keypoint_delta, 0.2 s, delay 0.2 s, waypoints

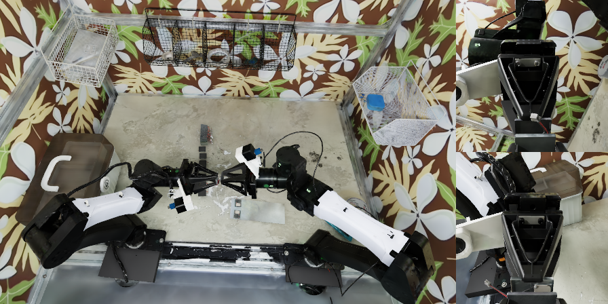R 5 644 309, -98 18 9, 14 27 95, 28. L -29 653 312, 98 -17 -9, 14 95 -28, 22. Camera 926, 1 85 52, 100 -2 0

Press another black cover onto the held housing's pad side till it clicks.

R491504500502503516499495490 L500500501498487501502512493
